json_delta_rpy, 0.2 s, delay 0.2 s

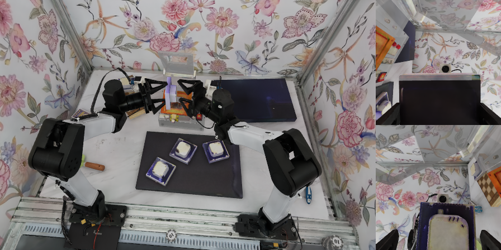R 402 29 249, 60 80 -3, -2 -2 -100, 93. L 402 95 235, 45 -89 -3, 6 -1 100, 87. Camera -149 -29 865, 55 4 -83, 7 -100 1

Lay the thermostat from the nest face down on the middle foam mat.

{"right": {"rotation": {"roll": 0.1, "pitch": 0.1, "yaw": 0.0}, "grip": 1.00}, "left": {"position": {"x": 0.1, "y": -0.5, "z": -0.3}, "grip": 0.74}}
